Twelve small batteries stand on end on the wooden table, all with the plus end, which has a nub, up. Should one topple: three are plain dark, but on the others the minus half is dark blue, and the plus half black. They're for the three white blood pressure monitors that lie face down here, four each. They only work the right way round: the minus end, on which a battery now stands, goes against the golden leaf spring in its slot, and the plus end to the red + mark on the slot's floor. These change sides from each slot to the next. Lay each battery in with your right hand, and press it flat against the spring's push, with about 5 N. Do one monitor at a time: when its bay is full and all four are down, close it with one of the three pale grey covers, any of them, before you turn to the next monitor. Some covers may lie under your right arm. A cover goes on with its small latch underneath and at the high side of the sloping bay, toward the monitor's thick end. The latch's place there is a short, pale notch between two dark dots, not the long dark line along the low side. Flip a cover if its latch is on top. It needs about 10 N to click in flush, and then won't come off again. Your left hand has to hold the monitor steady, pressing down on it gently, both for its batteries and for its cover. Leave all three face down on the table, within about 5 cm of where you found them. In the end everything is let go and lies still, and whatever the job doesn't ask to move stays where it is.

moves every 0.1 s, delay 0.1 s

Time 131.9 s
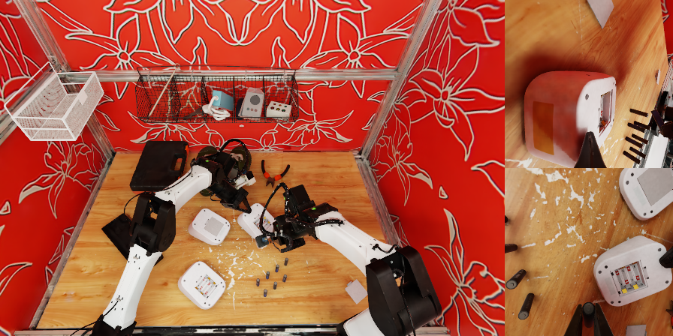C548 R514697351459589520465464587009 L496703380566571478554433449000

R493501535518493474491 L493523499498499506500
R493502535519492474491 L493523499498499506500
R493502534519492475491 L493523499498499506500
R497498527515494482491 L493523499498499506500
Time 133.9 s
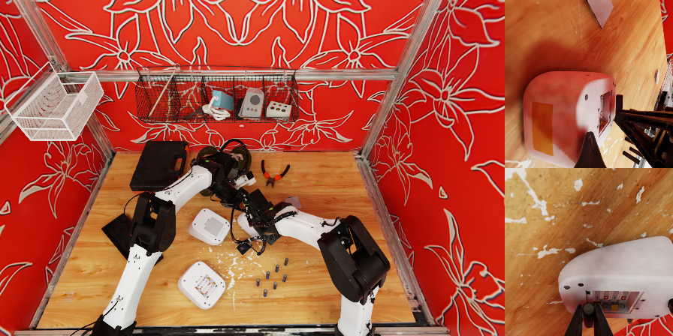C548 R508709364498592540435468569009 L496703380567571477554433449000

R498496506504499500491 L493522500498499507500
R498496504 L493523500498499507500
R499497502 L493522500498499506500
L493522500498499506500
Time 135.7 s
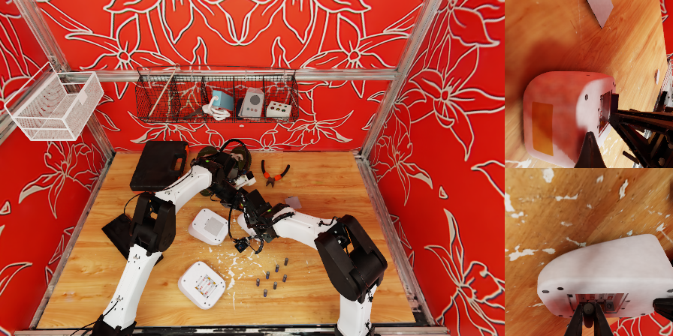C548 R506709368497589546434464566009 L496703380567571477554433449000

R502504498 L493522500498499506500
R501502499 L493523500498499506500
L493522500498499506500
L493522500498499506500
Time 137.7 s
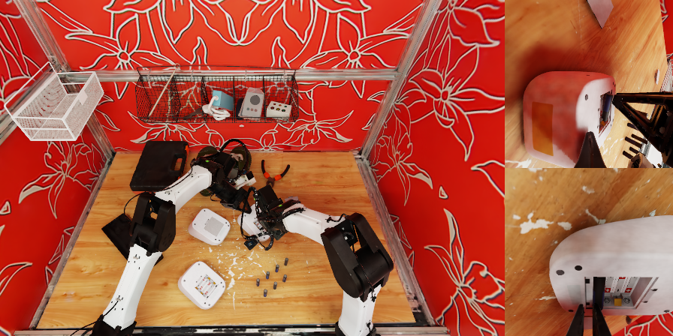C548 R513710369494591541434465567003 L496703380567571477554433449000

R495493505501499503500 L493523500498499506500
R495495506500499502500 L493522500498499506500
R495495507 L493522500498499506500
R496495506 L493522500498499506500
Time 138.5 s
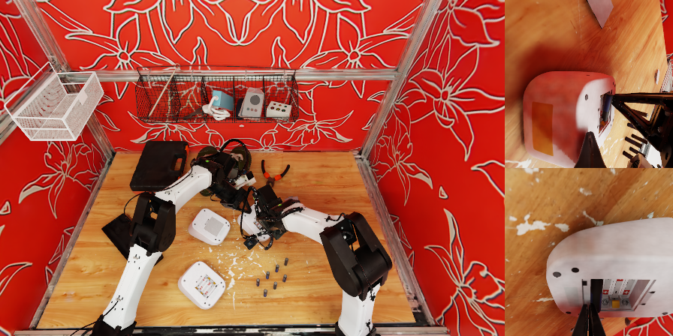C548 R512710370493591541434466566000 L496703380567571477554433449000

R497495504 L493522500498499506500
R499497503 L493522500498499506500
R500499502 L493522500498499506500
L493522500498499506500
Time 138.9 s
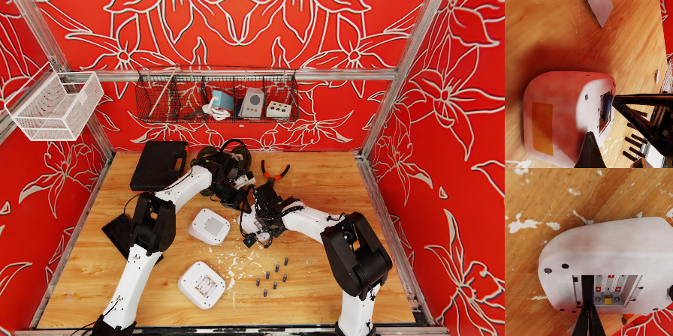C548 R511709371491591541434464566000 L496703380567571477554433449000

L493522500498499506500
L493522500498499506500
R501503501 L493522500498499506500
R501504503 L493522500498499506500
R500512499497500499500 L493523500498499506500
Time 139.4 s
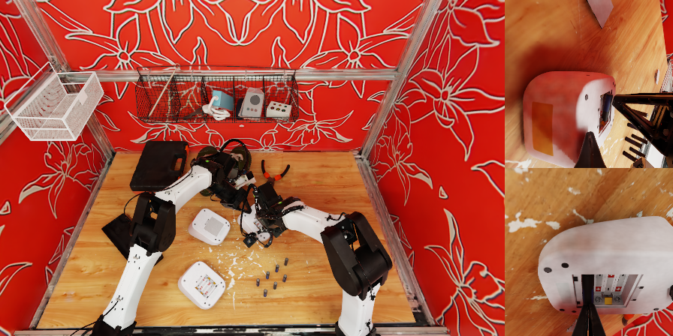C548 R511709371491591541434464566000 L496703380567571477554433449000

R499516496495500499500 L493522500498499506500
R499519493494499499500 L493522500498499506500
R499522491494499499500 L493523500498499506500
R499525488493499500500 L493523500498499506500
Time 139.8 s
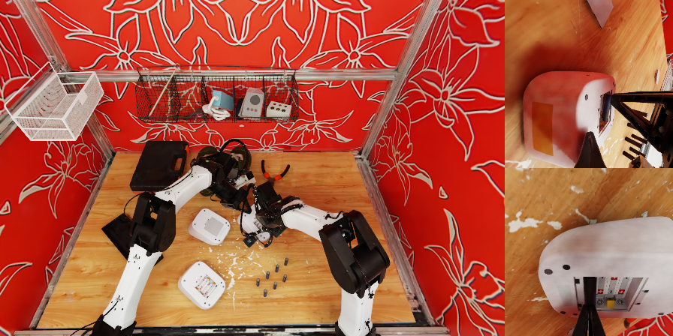C548 R511710371492592539434466567000 L496703380567571477554433449000

R499527487492499500500 L493522500498499506500
R500530485491498499500 L493523500498499507500
R499532483490498499500 L493523500498499507500
R500534481490498499500 L493522500498499506500
R501532480490498499500 L493522500498499506500
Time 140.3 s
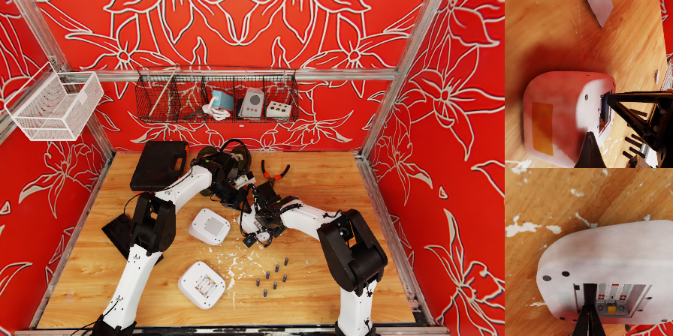C548 R511711371492592538434467567000 L496703380567571477554433449000

R502532481490499499500 L493522500498499506500
R502532481490499499500 L493522500498499506500
R502532481490499499500 L493522500498499506500
R502532481490498499500 L493522500498499506500
R502532481490498499500 L493523500498499506500
R502532480490498499500 L493523500498499506500
R502532480490498499500 L493522500498499506500
R502532480490498499500 L493523500498499507500
R501514490495499499500 L493522500498499507500
R501496499500500500500 L493522500498499506500
R501492498 L493522500498499506500
R501489497 L493522500498499506500
R501482496497503506526 L493522500498499506500
R500476497495506513526 L493522500498499506500
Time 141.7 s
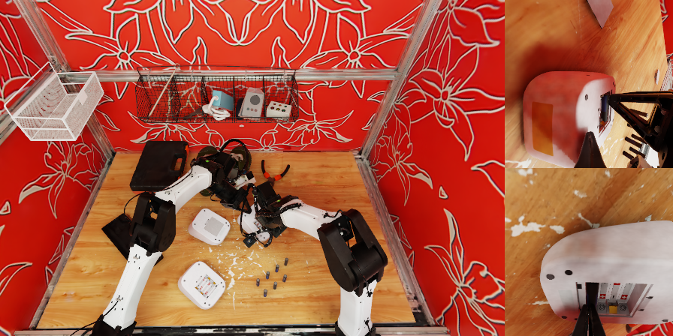C548 R511711370492593536433468567003 L496703380567571477554433449000

R500468496493509519518 L493522500498499506500
R501463492492511523500 L493522500499499506500
R498461488492511525500 L493522500498499506500
R497461484491511526500 L493523500498499507500
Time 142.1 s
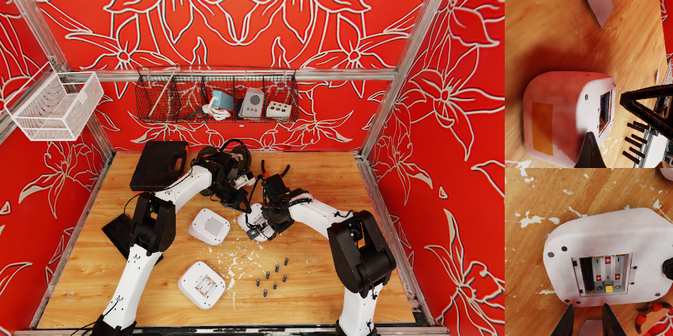C548 R513705370481593531444464575025 L496703380567571477554433449000

R497466479490511526500 L493523499498499507500
R499471474489511526500 L493522500498499507500
R501478469489511526500 L493522500498499507500
R503482465488511525500 L493522500499499506500
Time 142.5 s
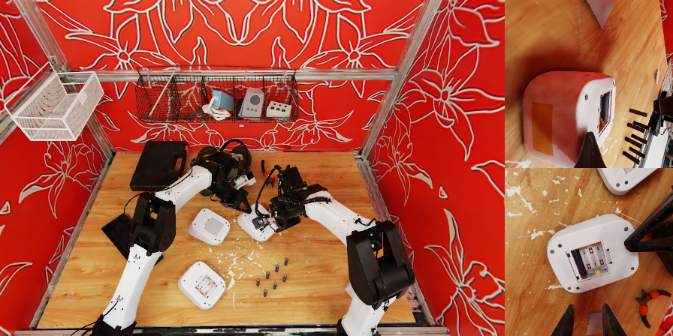C548 R515696367463589527463459583025 L496703380567571477554433449000

R503484466488511526500 L493522500498499507500
R501483469489511526500 L493522500498499507500
R501484469490511527500 L493523500498499507500
R501485470491510527500 L493522500499499507500
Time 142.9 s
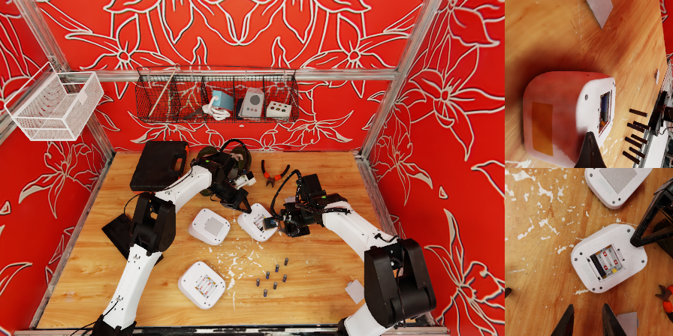C548 R518693359449583523480463590025 L496703380567571477554433449000

R501486470491510527500 L493522500499499507500
R501487472491510528500 L493523500498499507500
R500489472492510528500 L493523500498499507500
R501490471492510528500 L493522500498499507500
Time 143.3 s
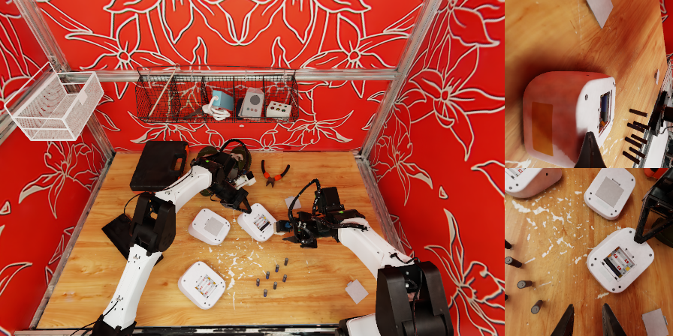C548 R522691349432570523502471596025 L496703380567571477554433449000

R500493473492509527500 L493522500499499507500
R501495475492509527500 L493522500499499507500
R499502479493509528500 L493522500498499506500
R499507481493509528500 L492523500498499507500
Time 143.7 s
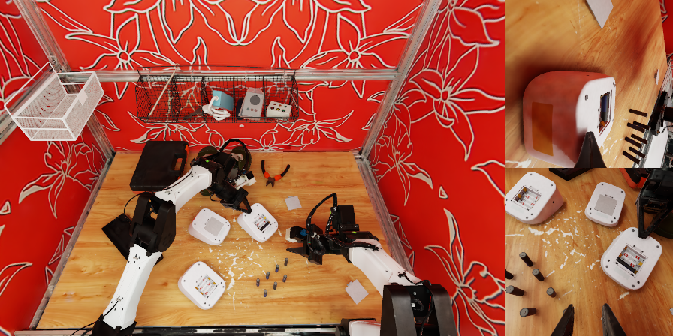C548 R525693341421555526519483597025 L496703380567571477554433449000

R496509488494509527500 L492522500498499507500
R495505496496508526500 L493522500499499507500
R495499502498505520500 L493522500499499506500
R496496504502502514500 L493522500498499507500
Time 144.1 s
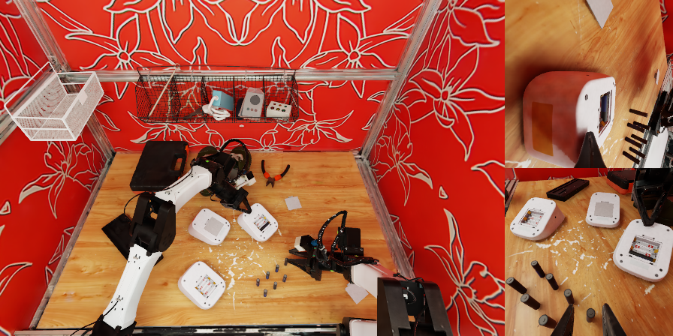C548 R525700336413539530533500594025 L496703380567571477554433449000

R497494505505500508500 L493523500498499507500
R497499500504499505500 L493523500498499507500
R497504497502499504500 L493522500499499507500
R497503496501499503500 L493522500499499507500
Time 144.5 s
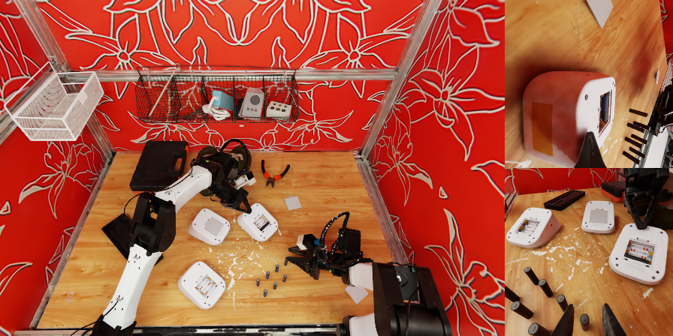C548 R525700338411533532534501594025 L497703380567571477554433449000

R497504495501499503500 L493522500499499507500
R498504495501499503500 L492523500498499507500
R497504494 L492523500498499507500
R498502494 L493522500498499507500
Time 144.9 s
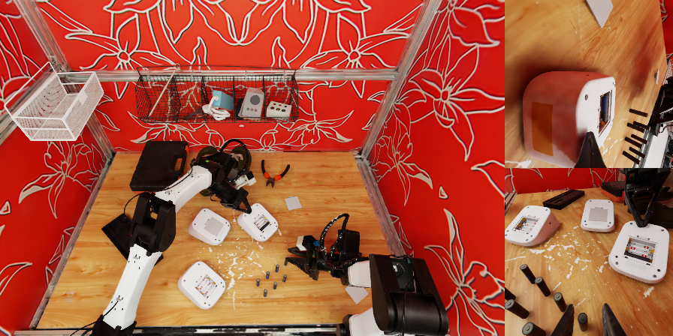C548 R525703339411532532534500594025 L497703380567571477554433449000

R498498494 L493522500499499507500
R498498494 L493522500499499507500
R497498494 L493522500499499507500
R497498493 L493523500498499507500
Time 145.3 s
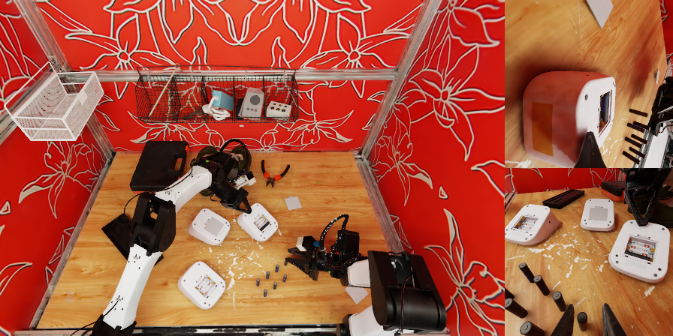C548 R525703339411532533534500594025 L497703380567571477554433449000

R498498494 L492523500498499507500
R499498497 L492522500498499507500
R499498499 L493522500499499507500
L493522500499499507500
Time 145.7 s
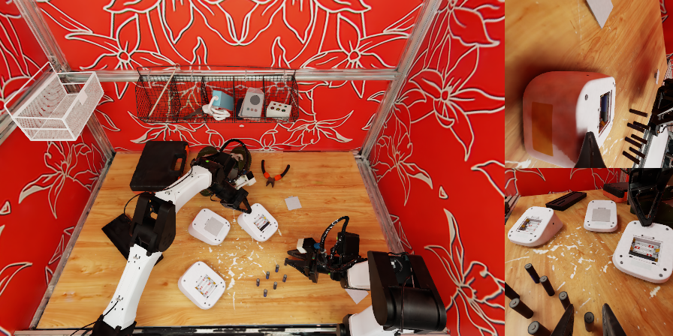C548 R524703337410530532534502594025 L497703380567571477554433449000

L493523500498499507500
L492523500498499507500
L493522500498499507500
L493522500499499507500
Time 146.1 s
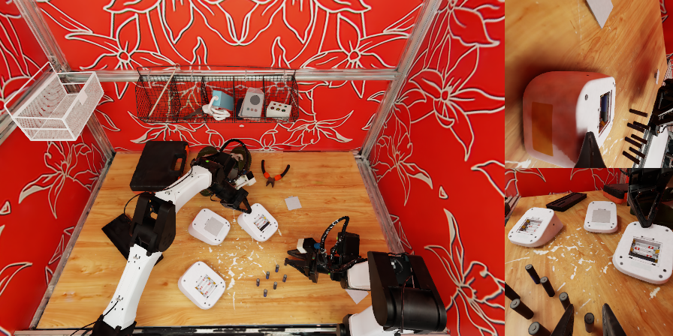C548 R524703337410530532534501594025 L497703380567571477554433449000

L493522500499499507500
L493522500499499507500
R500506500 L493522500498499507500
R500511501 L492523500498499507500
R500514501 L492522500498499507500
R500514501 L493522500499499507500
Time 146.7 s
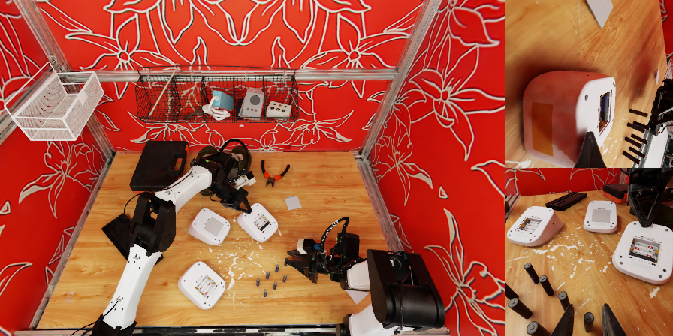C548 R524704337410530532534501594025 L497703380567571477554433449000

R500511502 L493522500499499507500
R500510502 L493522500499499507500
R501510502 L493522500498499507500
R501509501 L492523500498499507500
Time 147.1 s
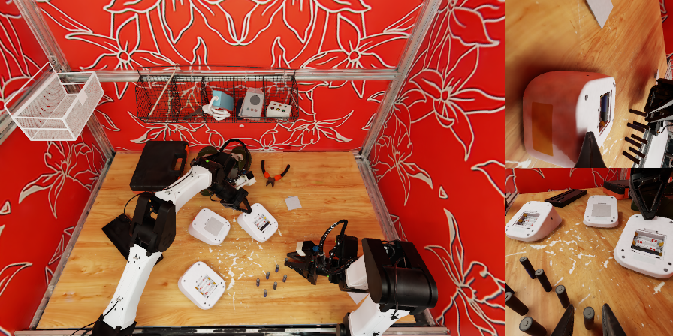C548 R524708337410530532534501594025 L497703380567571477554433449000

R501509501 L492522500498499507500
R500507500 L493522500499499507500
R500506500 L493522500499499507500
R500504500 L493522500499499507500
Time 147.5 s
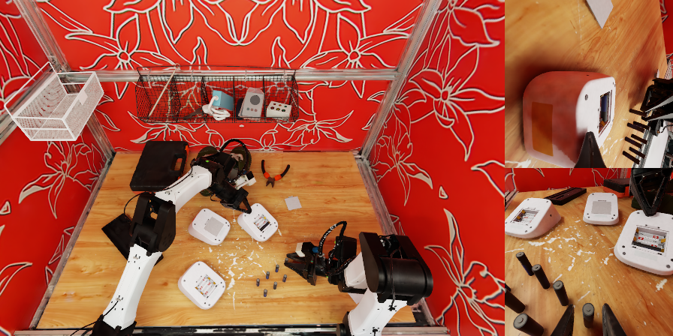C548 R524709337410530532534501594025 L497703380567571477554433449000

R500503500 L492523500498499507500
R500504499 L493523500498499507500
R500504499 L493522500498499507500
R500504499 L493522500499499507500
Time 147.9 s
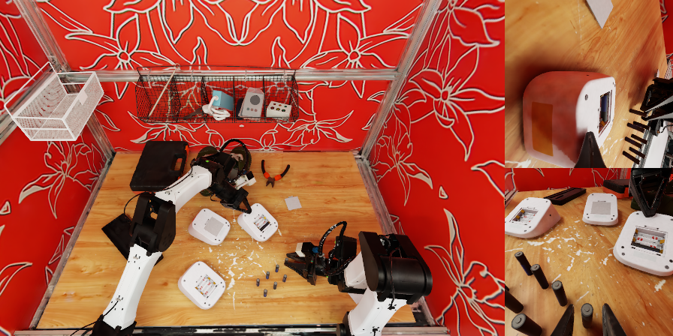C548 R524710338410530532534500594025 L497703380567571477554433449000

L493522500499499507500
L493522500499499507500
L492522500498499507500
L492523500498499507500
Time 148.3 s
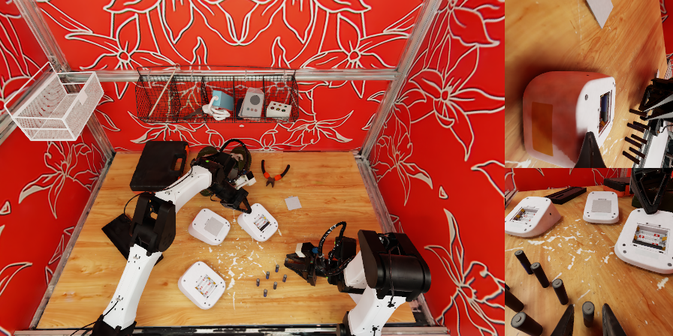C548 R524710337410530532534501594025 L497703380567571477554433449000

R500500500500500500474 L493522500498499507500
R500500500500500500475 L493522500499499507500
R500500500500500500491 L493522500499499507500
R500500500500500500491 L493522500499499507500
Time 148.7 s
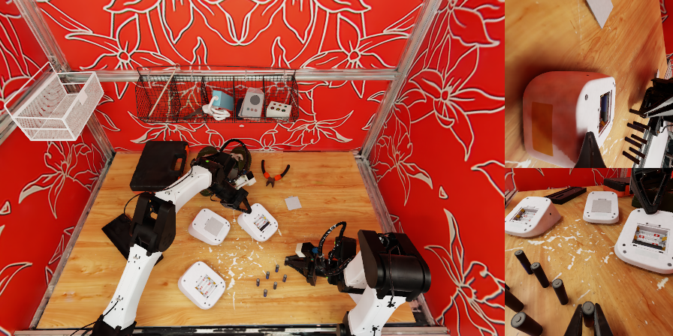C548 R524710337410530532534501594009 L497703380567571477554433449000

R500500500500500500491 L493522500498499507500
L492523500498499507500
R500490500 L492522500498499507500
R500480500 L493522500499499507500
R500477501494505499491 L493522500499499507500
R500479502487510499491 L493522500499499507500
R500486504478515499492 L492522500498499507500
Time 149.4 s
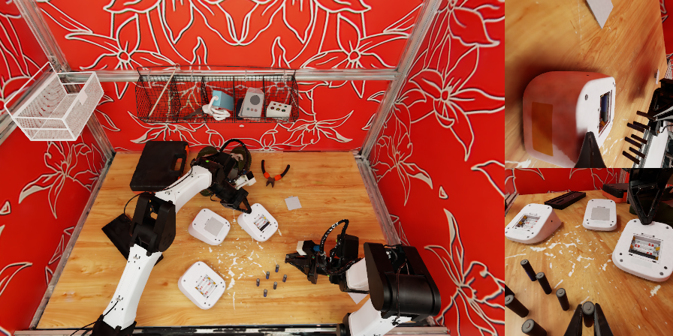C548 R525704338411529534535500594009 L497703380567571477554433449000

R499491504472517499492 L492523500498499507500
R498494507470519498491 L493523500498499507500
R498495512470520498491 L493522500499499507500
R498495518472521498491 L493522500499499506500
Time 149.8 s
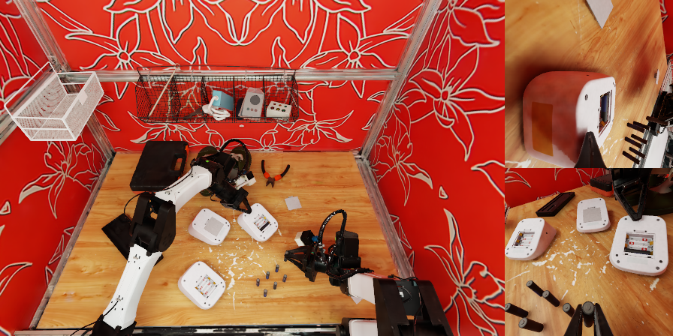C548 R523699338415537538546518587009 L497703380567571477554433449000

R499496521472522497492 L493522500499499507500
R499497522473522497491 L493523500498499507500
R499497524475522497491 L492523499498499507500
R499497524476523497491 L492522500498499507500
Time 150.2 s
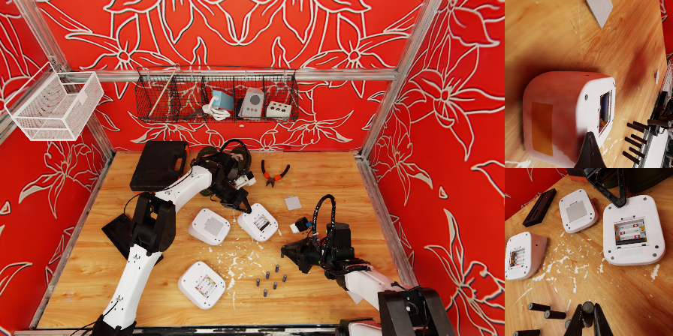C548 R521698343422548539559538571009 L497703379567571477554433449000

R499499523476522497491 L493522500499499507500
R499501523476522496491 L493522500499499507500
R500501523476522496491 L493522500499499507500
R499501522477522496491 L492523500498499507500
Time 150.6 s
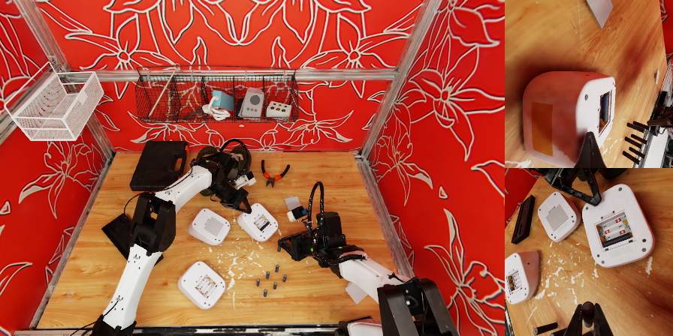C548 R519698348429558540569550552009 L497703379567571477554433449000

R499501521477522496491 L492522500498499507500
R498501520477521496491 L493522500498499507500
R498501520477521497491 L493522500499499507500
R498501520478521497491 L493522500499499507500
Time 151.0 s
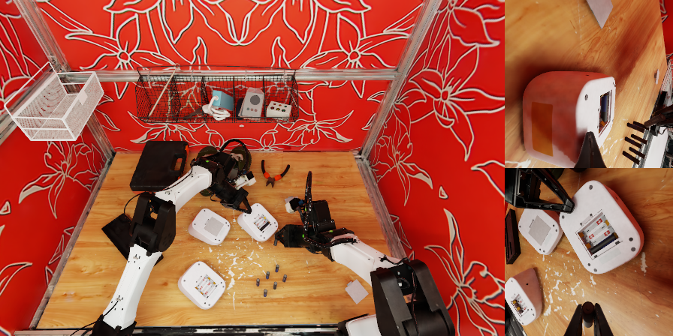C548 R517699354438570535578559522009 L497703379567571477554433449000

R498501518478521496491 L493522500499499507500
R497501518478520496491 L492523500498499507500
R497500517478520496491 L492522500498499507500
R498501517477520496491 L492522500498499507500
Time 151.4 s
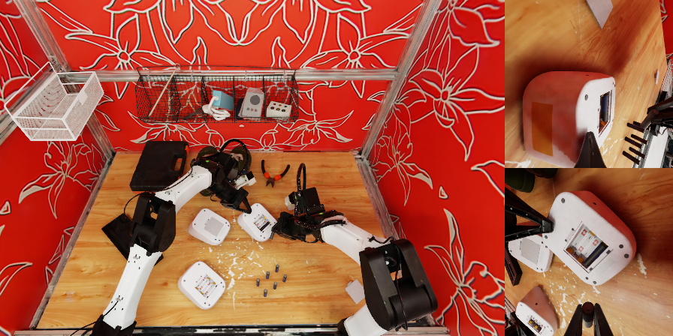C548 R515700360444578529580560494009 L497703379567571477554433449000

R498502515477520495491 L493522500499499507500
R497502514477519495491 L493522500499499507500
R497502512477519495491 L493522500499499507500
R497502511477519495491 L493522500498499507500
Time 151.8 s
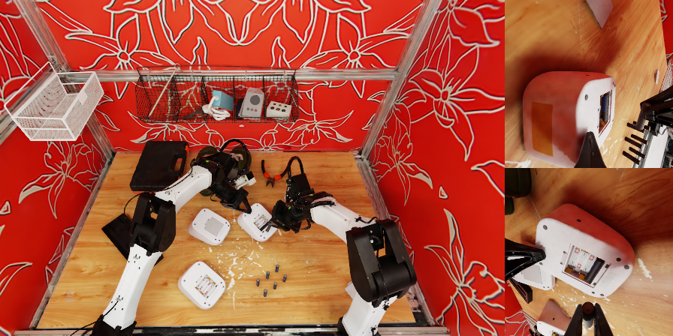C548 R513701366449584519577554468009 L497703379567571477554433449000

R497503511476519495491 L492523500498499507500
R497504508476519495491 L492522500498499507500
R497506505476518495491 L493522500499499507500
R499508499482513496491 L493522500499499507500
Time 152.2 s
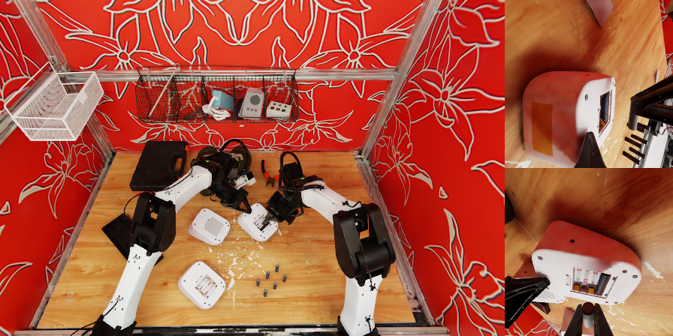C548 R511702372453588509570543444009 L497703379567571477554433449000

R499508497488508496491 L493522500499499507500
R499508495493504497491 L492522500498499507500
R498505499497502498491 L492522500498499507500
R496505502 L493522500499499507500
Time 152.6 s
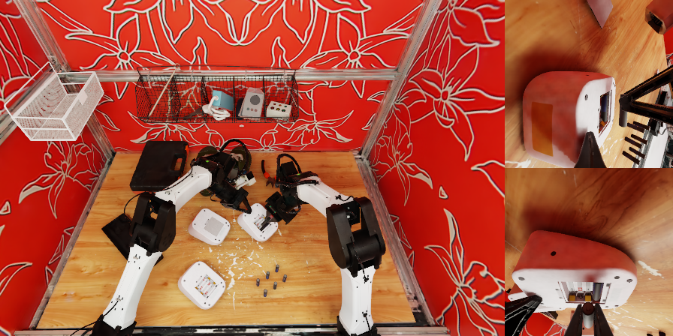C548 R511706372455589501566534433009 L497703379567571477554433449000

R496505503 L493522500499499507500
R496505503 L493522500499499507500
R496503502 L492522500498499507500
R497501501 L492523500498499507500
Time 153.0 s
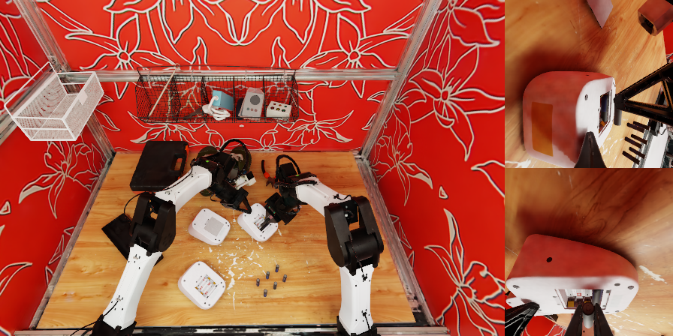C548 R511708372455589501566534432009 L497703379567571477554433449000

R497500501 L493522500498499507500
R497500501 L493522500499499507500
R498500500 L493522500499499507500
L493522500499499507500
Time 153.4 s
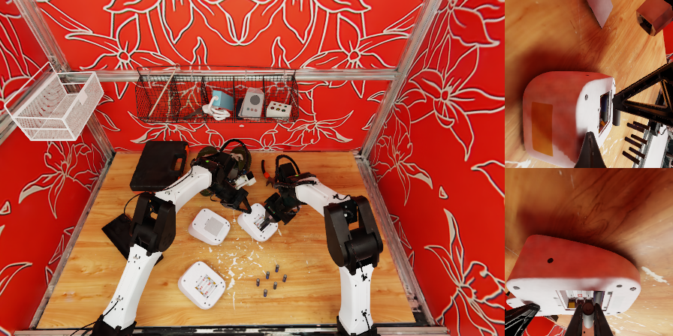C548 R510708372455589501565534432009 L497703379567571477554433449000

L492522500498499507500
R501499502 L492523500498499507500
R501500502 L493522500498499507500
L493522500499499507500
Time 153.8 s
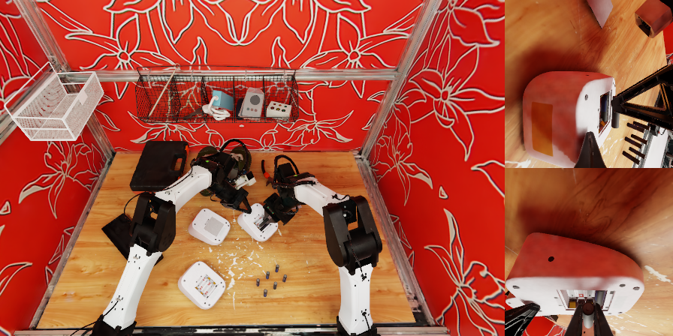C548 R510708372455589501566534433009 L497703379567571477554433449000

L493522500499499507500
L493522501499499507500
L493522500498499507500
R499501498 L492522500498499507500
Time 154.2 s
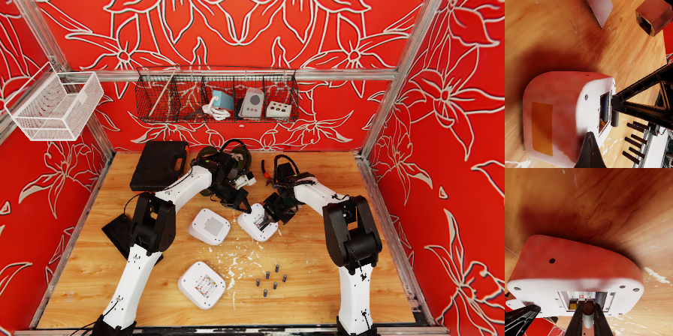C548 R510708372456590502566534433009 L497703379567571477554433449000

R497503497500499499491 L493522501499499507500
R497505498 L493522500499499507500
R498507499 L493522500499499507500
R499506500 L493522500499499507500
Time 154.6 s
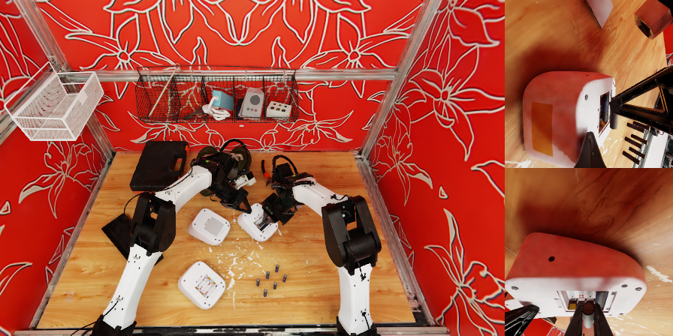C548 R509708372457590501567533433009 L497703379567571477554433449000

R500504501 L492522500498499507500
L492523500498499507500
L492522500498499507500
L493522500499499507500
L493522500499499507500
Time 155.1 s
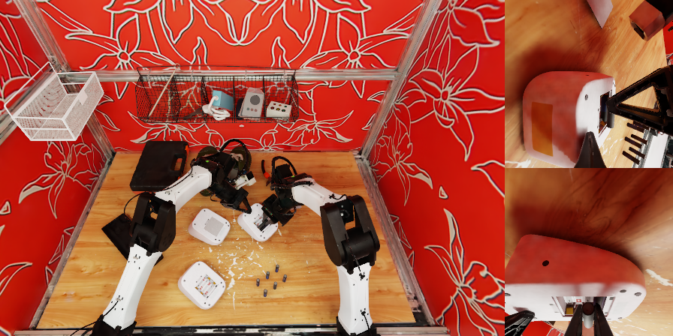C548 R509709372457590500567532433009 L497703379567571477554433449000

L493522500499499507500
L493522500498499507500
L492522500498499507500
R501501498 L492522500498499507500
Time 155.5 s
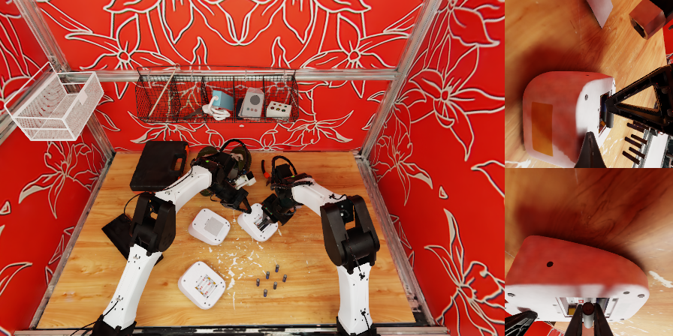C548 R509709372457590501567533433009 L497703379567571477554433449000

R501501498 L493522500499499507500
R501501498 L493522500499499507500
R501501498 L493522500499499507500
R501501498 L492522500498499507500
R501501498 L492522500498499507500
L493522500499499507500
L493522500499499507500
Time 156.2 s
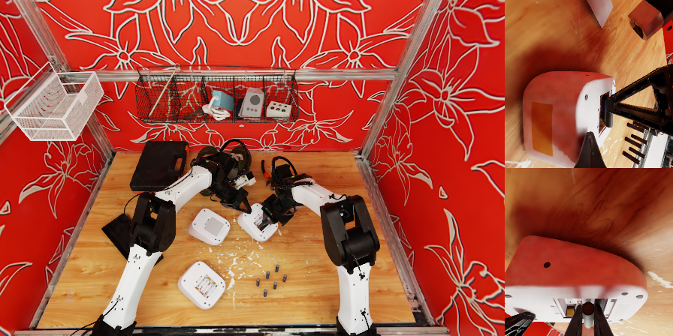C548 R509710372457590501567533433009 L497703379567571477554433449000

L493522500499499507500
L492523500498499507500
L492522500498499507500
L492522500498499507500
L493522500499499507500
L493522500499499507500
L493522500499499507500
L492523500498499507500
R500498501500501500514 L492522500498499507500
R500498500500501500512 L493522500498499507500
R500499500500500500510 L493522500499499507500
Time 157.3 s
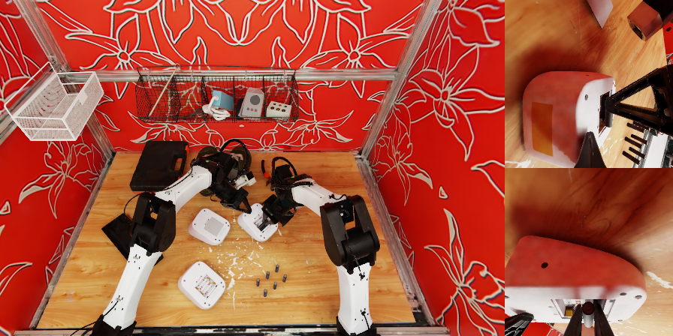C548 R509710372457590501567532433015 L497703379567571477554433449000

R500499500 L493522500499499507500
R500499500 L493522500499499507500
L493522500498499507500
R498492494503501499500 L492522500498499507500
R495486488506502498500 L492522500499499507500
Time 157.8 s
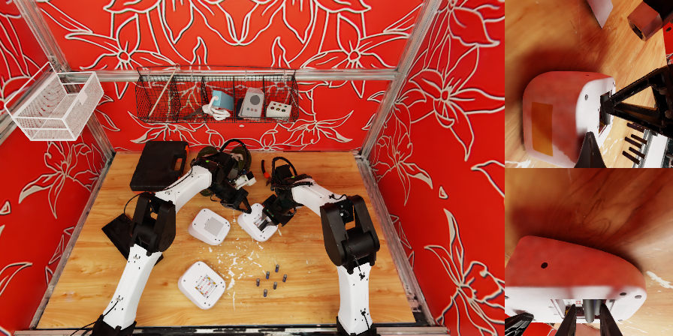C548 R509710372457590501567532433020 L497703379567571477554433449000

R493485485507503498500 L493522500499499507500
R490483490509503498500 L493522500499499507500
R491487497509503498500 L492522500498499507500
R495494500507503498500 L492522500498499507500
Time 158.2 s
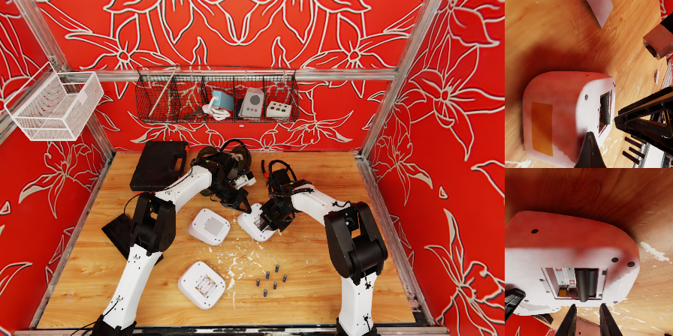C548 R507707366459591505566534433020 L497703379567571477554433449000

R497499503504502498487 L493522500498499507500
R498502505502501499487 L493522500499499507500
R498501506502501499493 L493522500499499507500
R497503506 L493522500499499507500
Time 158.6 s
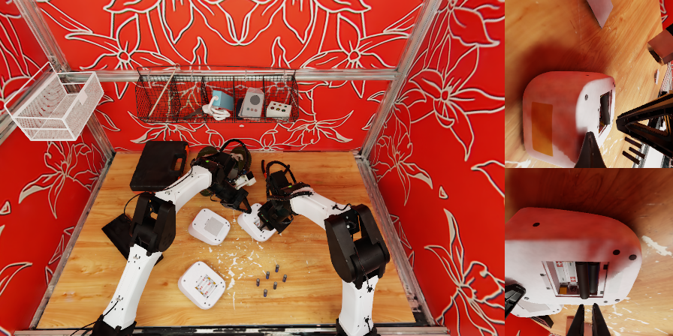C548 R506707365460591507566534433005 L497703379567571477554433449000

R496506506501500499500 L492522500498499507500
R496506506 L492522500498499507500
R497506505 L493522500499499507500
R497504505 L493522500499499507500
